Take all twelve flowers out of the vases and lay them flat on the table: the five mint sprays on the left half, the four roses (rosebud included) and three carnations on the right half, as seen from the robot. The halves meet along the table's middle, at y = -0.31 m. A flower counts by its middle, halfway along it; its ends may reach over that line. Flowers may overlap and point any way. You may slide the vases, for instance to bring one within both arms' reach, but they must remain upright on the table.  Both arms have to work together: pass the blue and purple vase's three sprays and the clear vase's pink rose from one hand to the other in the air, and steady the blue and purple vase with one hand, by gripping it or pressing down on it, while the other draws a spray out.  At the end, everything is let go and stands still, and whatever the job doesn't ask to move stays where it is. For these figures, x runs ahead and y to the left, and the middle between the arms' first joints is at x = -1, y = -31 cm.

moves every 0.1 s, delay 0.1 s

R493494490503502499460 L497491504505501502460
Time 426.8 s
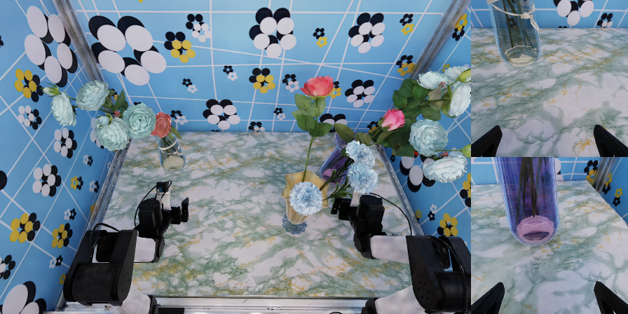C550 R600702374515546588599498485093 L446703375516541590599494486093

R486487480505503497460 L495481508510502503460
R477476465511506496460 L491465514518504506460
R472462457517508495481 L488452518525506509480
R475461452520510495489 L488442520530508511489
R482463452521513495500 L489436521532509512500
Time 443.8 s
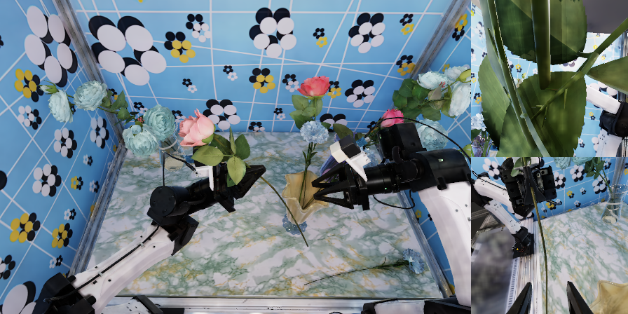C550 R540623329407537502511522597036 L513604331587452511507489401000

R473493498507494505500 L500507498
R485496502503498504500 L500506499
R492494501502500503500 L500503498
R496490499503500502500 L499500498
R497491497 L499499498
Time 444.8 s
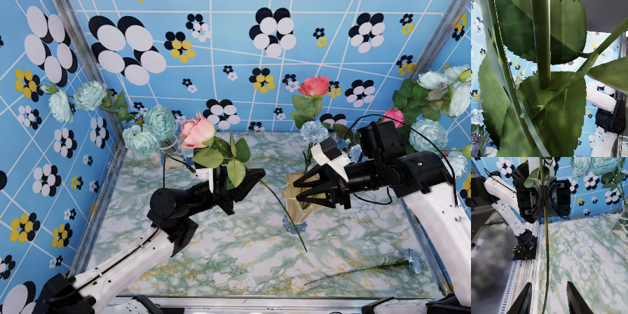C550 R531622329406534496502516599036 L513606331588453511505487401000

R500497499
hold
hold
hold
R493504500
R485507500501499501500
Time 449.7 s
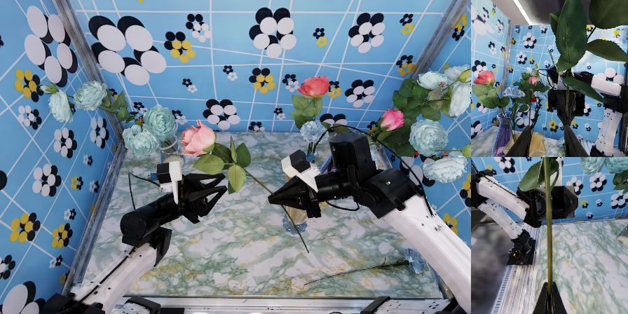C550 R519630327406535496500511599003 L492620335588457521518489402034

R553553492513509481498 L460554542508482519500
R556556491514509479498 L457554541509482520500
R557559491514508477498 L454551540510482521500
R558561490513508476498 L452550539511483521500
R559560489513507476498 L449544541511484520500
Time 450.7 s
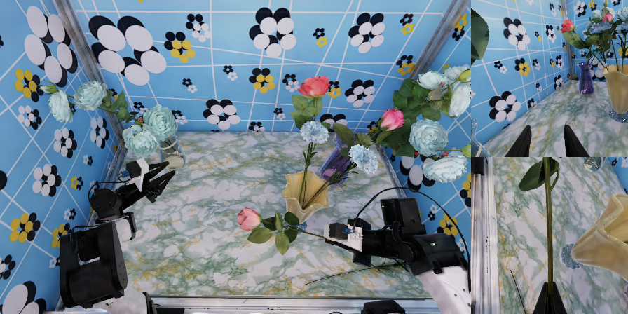C550 R561670320438570536522472593003 L451652372580486559560520423034

R550554485509503474498 L439515549507489512500
R547552486508503474498 L441515548506489511500
R540549491507501476498 L453514544504491509500
R534546496507499479498 L463511541503492507500
R527541504506497483498 L483509536501494505500
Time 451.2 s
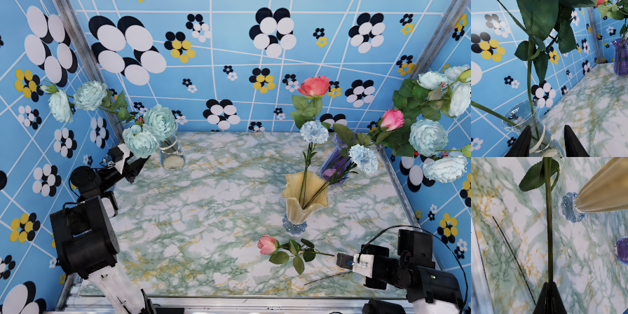C550 R579691315464579550519454587003 L430655390573490568566536434034

R522538510506496486498 L496508533500495502500
R514535510505496491498 L499508523499496501500
R509534507504497494498 L500509517498497500500
R506527505503498496498 L494509511498497500500
R504520504502499497498 L492508509498497500500
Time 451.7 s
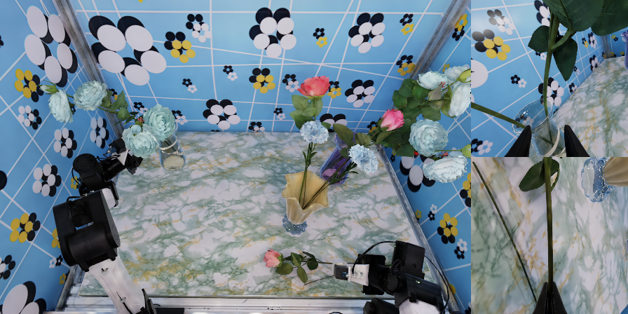C550 R585707317472581552511449585002 L429655398571492570567539437034

R503509504502500498524 L493506508
R502504502501501499524 L493506507
R501502499500501500518 L494505506
R501502498 L496504503
R501503496 L498501501
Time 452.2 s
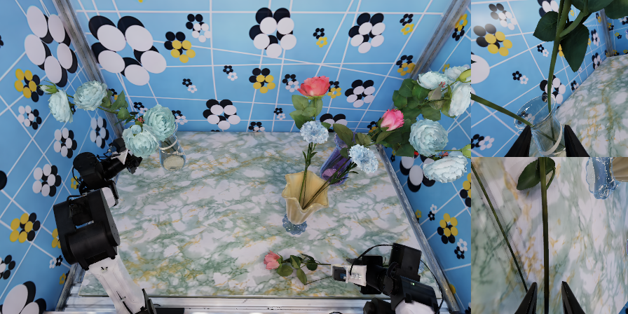C550 R586710319474579555509445583025 L428657400570493571568539438034

R500504496 L500500500
R500504496
R499503496
R499502497
R499502497
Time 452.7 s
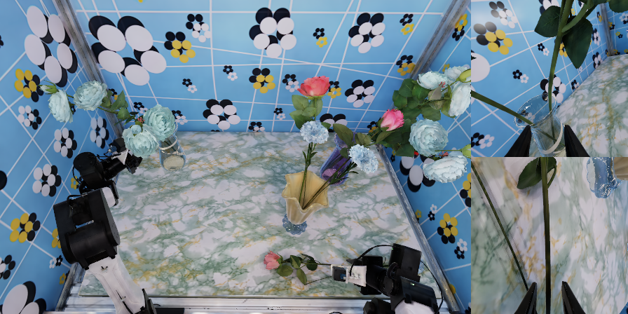C550 R586710318474579555509445583026 L428657400569493572568538438034

R499501498
R500501498
hold
hold
hold
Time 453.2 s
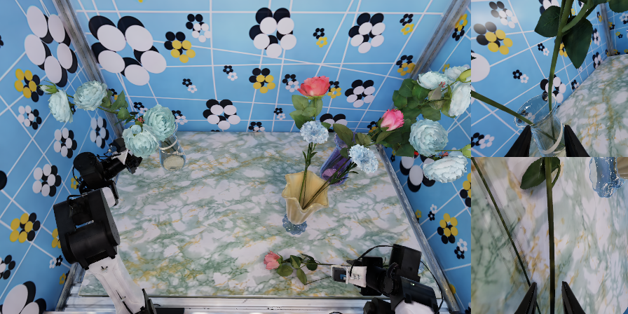C550 R586711318474580554510447584026 L428657400569493572568538438034

hold
R502490496 L506498507
R502490496 L506498507
R501490497 L504499506
R498490501502498500500 L503502503
R498491502502498501500 L501504502
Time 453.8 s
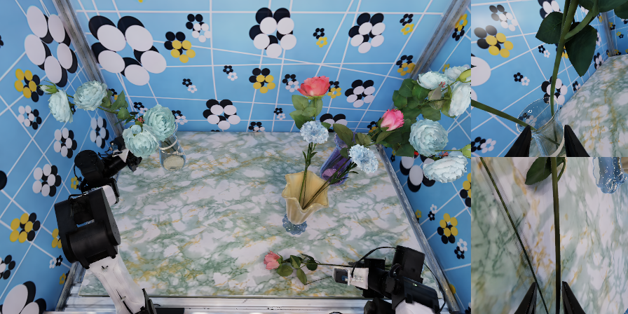C550 R587711316475581553511448585026 L429655401569492572568540438034

R498491503503498500500 L501504501
R499491504503498500500 L501504501
R499492504 L501503501
R499495503 L501503501
R499498501 L501502500
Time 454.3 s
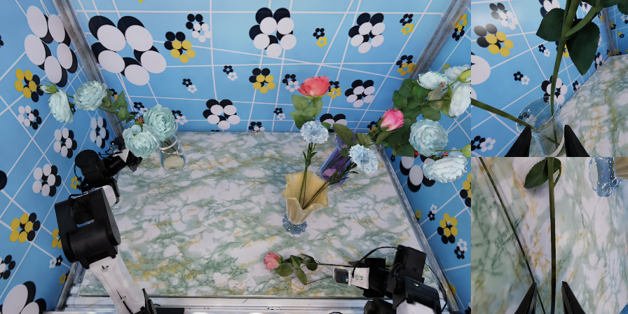C550 R587709316474580554509447584026 L429656402569492572568539438034

hold
hold
hold
R499486504 L506500506
R497471507 L513499512501501500500
R493454513501503503508 L519498518
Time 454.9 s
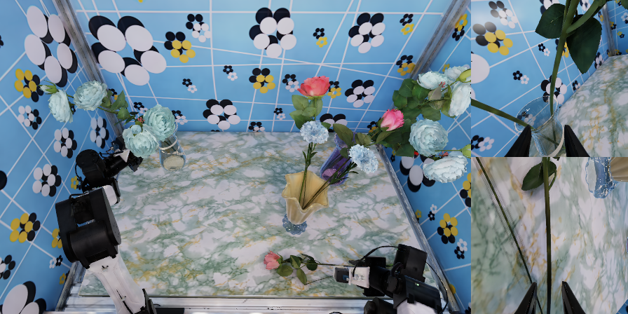C550 R586706317474580555509446583026 L430657402569493572568538438034

R490448516501506505508 L520497521
R486451517502512512505 L517495521
R482455518504517517500 L515495521
R481457519506521522500 L512496519
R482453524509523525500 L509497516
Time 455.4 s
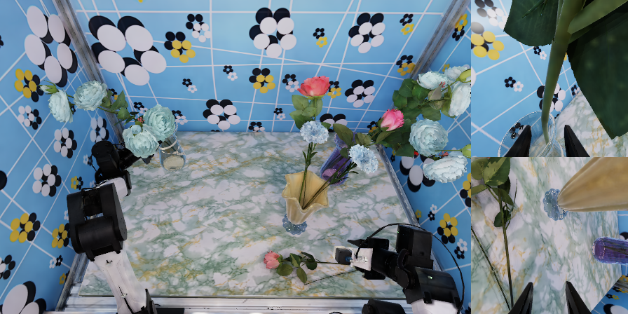C550 R579685323466572560517442579033 L439656410571492570567539437034

R485447528512525528500 L505498512
R486443531514526530500 L502498509
R488441531516526532500 L500497505501499501466
R489437532517526533500 L500497503501500501466
R492437534518527534500 L500496502502500501486
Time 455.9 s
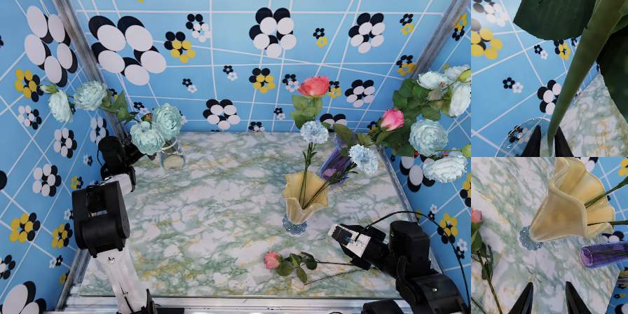C550 R569670329459553574550445567033 L441656413570493571568538437009

R493437534518526535500 L499496501
R493441537518527537500 L499496501
R493448540517527538500 L499496501
R492458541516527538500 L498489498501497500498
R492465540515527539500 L497482495499494499499
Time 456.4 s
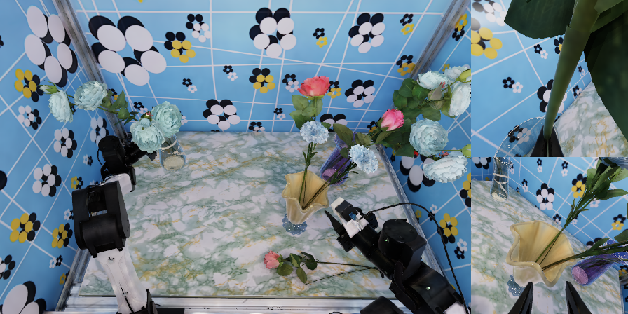C550 R561654339460527588579461547033 L441656413570493571568538437002

R493466538516527540500 L500466494497488498499
R494464535518527541500 L503451493495483497499
R498466533518525539500 L507438494493481496499
R502468530517523537500 L507436498491479495499
R508470529515518530500 L502441504488480494499
